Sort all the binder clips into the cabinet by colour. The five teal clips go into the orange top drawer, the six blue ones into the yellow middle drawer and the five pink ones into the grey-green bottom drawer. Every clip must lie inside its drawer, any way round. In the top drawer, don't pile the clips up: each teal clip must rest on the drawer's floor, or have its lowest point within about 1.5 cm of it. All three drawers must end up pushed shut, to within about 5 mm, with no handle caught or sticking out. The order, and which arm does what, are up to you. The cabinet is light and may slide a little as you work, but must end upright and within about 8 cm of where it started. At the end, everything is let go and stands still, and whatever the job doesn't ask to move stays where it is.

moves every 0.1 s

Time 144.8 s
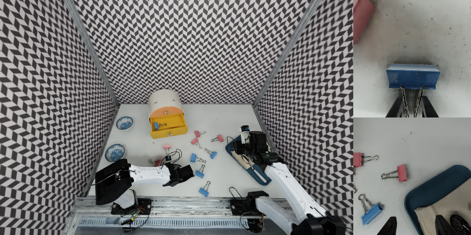C551 R587683352492570570599501511046 L491718314491594534598502521021

L507444503501510502490
L504447515501517504490
L500457523501523508490
L495466530500527512490
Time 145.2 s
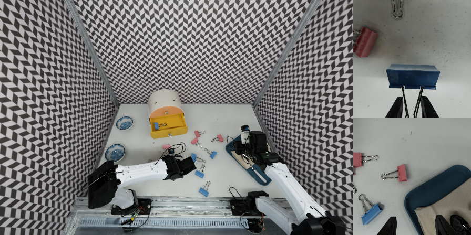C551 R587683352492570570599501511046 L494702319495593535600503508021

L497468533501529512490
L501467534501531511490
L503468534501532511490
L503470535501533512490
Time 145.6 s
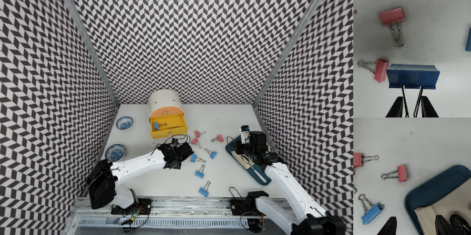C551 R587683352492570570599501511046 L493694328495593537599511488021

L504471535501533512490
L504470535501533512490
L505470535501532511490
L506469535501532511490
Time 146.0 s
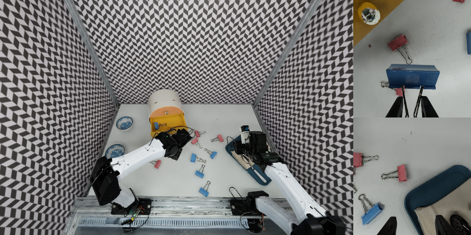C551 R587683352492570571599501511046 L492685340494592539588523459020

L506470535501532511490
L506471536501532512490
L505471536501532512490
L505472537501531512490
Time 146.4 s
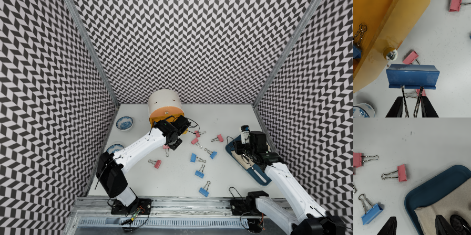C551 R587683352492570571599501511046 L493676351495591540572531438020

L506472537501531511490
L506474538501531511490
L506476539500531511490
L506478540500531512490
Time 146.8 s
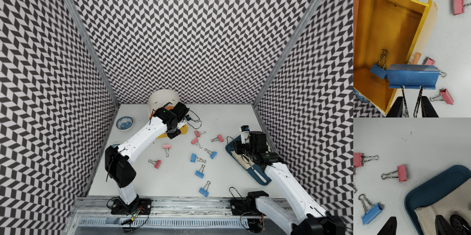C551 R587683352492570571599501511046 L493669363496591542549538422020

L507481541500531512490
L507486540500529512490
L506491536499526510490
L506495530499523509490
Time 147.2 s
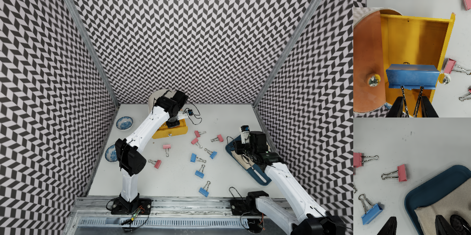C551 R587683352492570571599501511046 L493665375495590542527542414020

L506497520499517506490
L506500516500514504490
L507501514500511502490
L507502516501510501490
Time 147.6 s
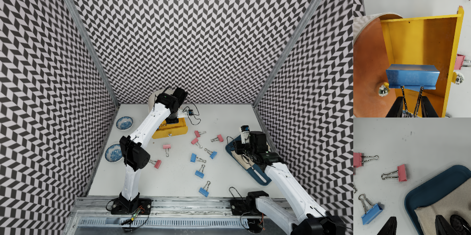C551 R587683352492570571599501511046 L493665380494591541512541410020

L507503517501508501490
L508503515501507500490
L508502515502507500490
L508501514502507499490
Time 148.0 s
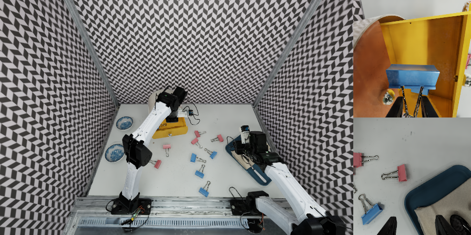C551 R587683352492570571599501511046 L493667383494591540506541409020

L508501515502506499490
L508499514502505498490
L508499511502504498490
L508499507502503498490
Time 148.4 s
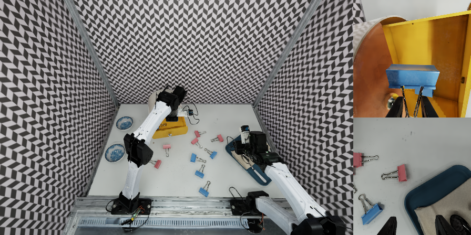C551 R587683352492570571599501511046 L493668385494591540503541409020

L508498506502503498490
L508498506502502497490
L508498506502502497490
L508498506502502497490
L508498506502502497490
L508498506502502497490
L508498506502502497490
L508498506502502498490
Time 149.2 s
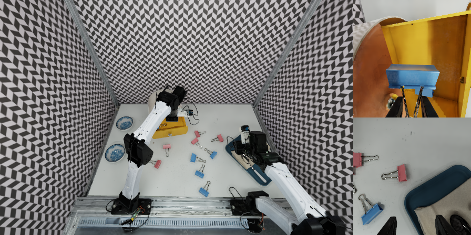C551 R587683352492570571599501511046 L493668385494591540502540409020

L507498506502502498490
L506498506
L505499504
L505499504
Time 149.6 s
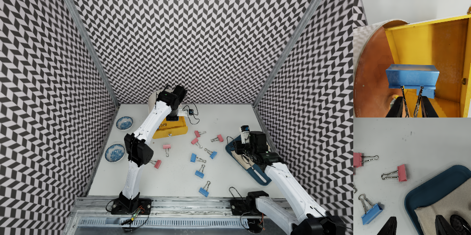C551 R587683352492570571599501511046 L494667386495591541502541409020

L504500503
L504500503
L504500503
L504500503
L504500503
L504500503
L503500502
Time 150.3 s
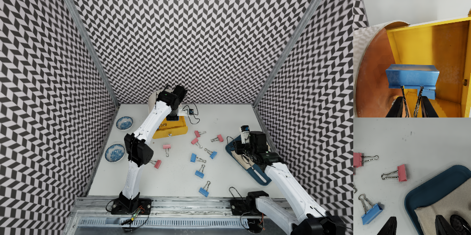C551 R587683352492570571599501511046 L494667386496591542501542409020

L502500502
L502500502
L502500501
L502500501
L502499501
L502499501
L503511505
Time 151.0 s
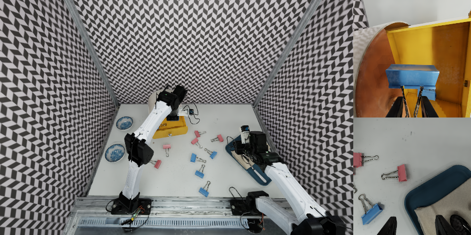C551 R587683352492570571599501511046 L494668386496591541501542409020

L505523509502501499490
L506534512
L506533514
L507520519506500496490
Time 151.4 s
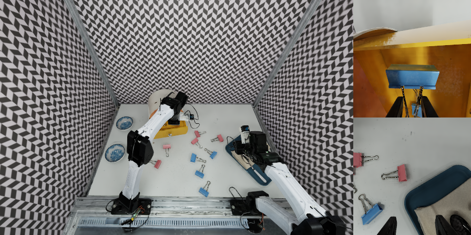C551 R587683352492570571599501511046 L496681389495592538499539408020

L508519521506500496490
L506519517504500497490
L505520514503500498490
L503517509501500499514
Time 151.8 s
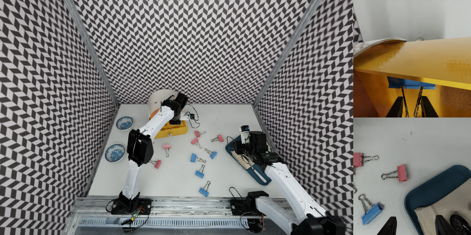C551 R587683352492570571599501511046 L498685393498590543501543410020

L501513505500499500513
L499507503500499500510
L498505501
L498505500
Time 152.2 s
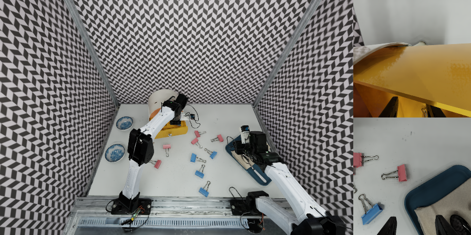C551 R587683352492570571599501511046 L499687394499590544501544410032

L497506499
L495491493
L493477488
L491462483
L491448481
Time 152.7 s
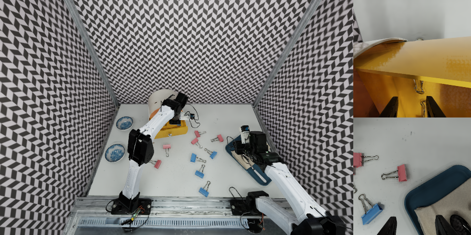C551 R587683352492570571599501511046 L498683393498591542500542409032

L491442477
L490442473
L500461465498501500505
L512479459496503500505
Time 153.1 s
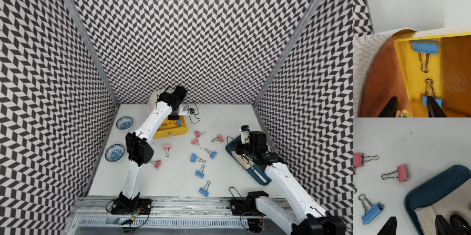C551 R587683352492570571599501511046 L497669389499590544501544410035

L519497457494504500500
L525506458494505500506
L525509462495504498506
L526508464497504497500
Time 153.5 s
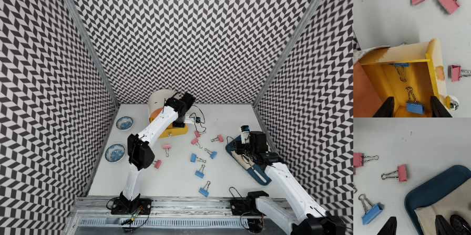C551 R587683352492570571599501511046 L505675377499593536493536407041

L529504466498504495505
L530502468499504494505
L531503469499504494500
L529506468498504495506
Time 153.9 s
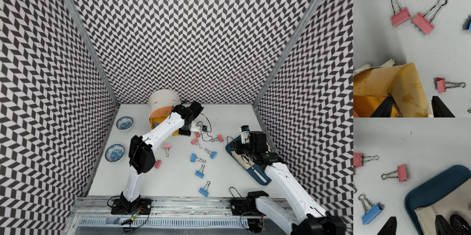C551 R587683352492570571599501511046 L514680368503594533487533406047

L529507467497504495506
L530513463494505496500
L528515463493505498500
L526517465492505499500
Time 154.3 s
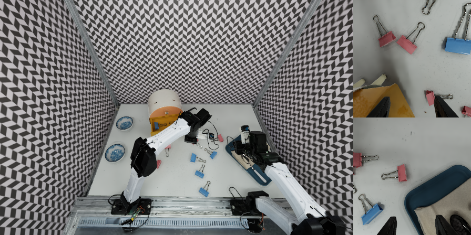C551 R587683352492570571599501511046 L524684358508596528481529406051

L525521466490505501500
L521530464486506505505
L518536463483506508505
L513528468484505507500
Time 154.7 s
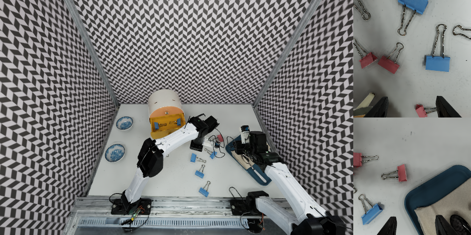C551 R587683352492570571599501511046 L531693349506598516473518405055

L509525470485504507500
L505521472486504506500
L504521473487504506500
L502518477489503505500
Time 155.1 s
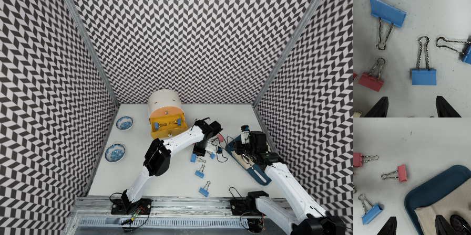C551 R587683352492570571599501511046 L534700343502600505469506405055

L501516482492502504500
L499513487495501503500
L498513490497501502500
L498515490497501502500
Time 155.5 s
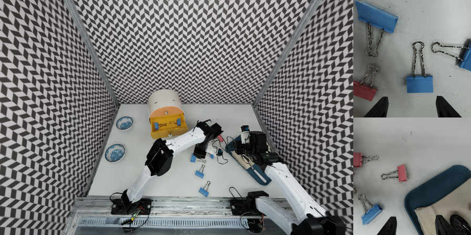C551 R587683352492570571599501511046 L535703342502600502469503405055

L497515490497501503500
L499512491497501502500
L499512491497501502500
L497515490497501503500
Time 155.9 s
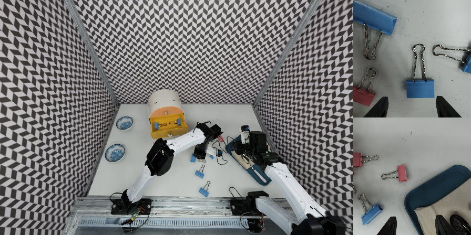C551 R587683352492570571599501511046 L535706342502600502469503405055

L496514489497501503500
L497511490497501503500
L497508490497501503500
L497505491497501503500
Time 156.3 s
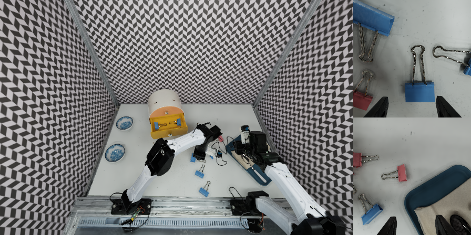C551 R587683352492570571599501511046 L535708341502600502468502405055

L497505490497501503500
L497505490497501503500
L497505490497501503500
L497505490497501503500
L497505490497501503500
L497505491497501503500
L496505493497500503500
L495504496498500502500
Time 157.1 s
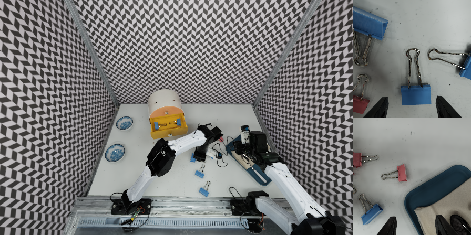C551 R587683352492570571599501511046 L535709340501600501467501406055

L496502497
L496501498
L497500499
L497500499
L498499499
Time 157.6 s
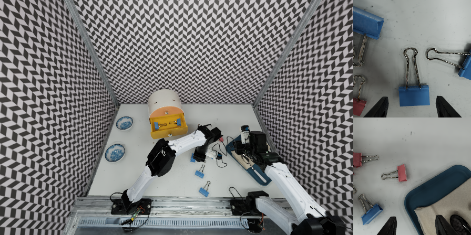C551 R587683352492570571599501511046 L534710339499600500467500406055

L498499499
L498498500
L498498500
L498498500
L498498500
L498498500
L499498500
L499498500
L499498500
L499497501
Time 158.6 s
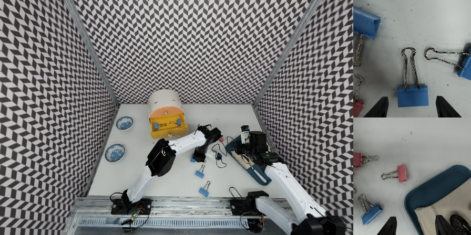C551 R587683352492570571599501511046 L534710339499600499467499406055

L500497501
L500496501
L500496501
L499507502500496499489
L497518504500493499489
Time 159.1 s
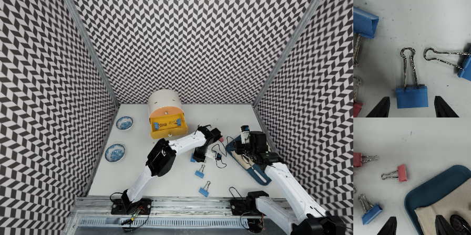C551 R587683352492570571599501511046 L534712338498600499468498405048

L498525504501493499493
L501526505502495498500
L504519507502496497500
L505514507502497498500
